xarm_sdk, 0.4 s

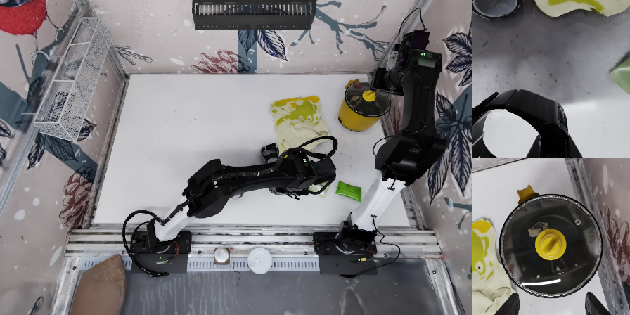R 469 -434 235, 46 -13 -88, -27 -96 0, 55. L 174 -121 74, 25 0 -97, -11 -99 -3, 18. Camera -154 45 931, 46 1 -89, 1 -100 -1
right.set_servo_cartesian([469.1, -433.5, 234.5, 179.7, -28.7, -15.4])
right.set_gripper_position(504)
left.set_servo_cartesian([174.3, -121.0, 74.4, -178.5, -14.4, -6.8])
left.set_gripper_position(163)

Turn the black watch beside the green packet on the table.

right.set_servo_cartesian([469.1, -433.5, 234.5, 179.7, -28.8, -15.4])
right.set_gripper_position(509)
left.set_servo_cartesian([170.2, -120.4, 73.4, -178.7, -14.0, -25.6])
left.set_gripper_position(100)
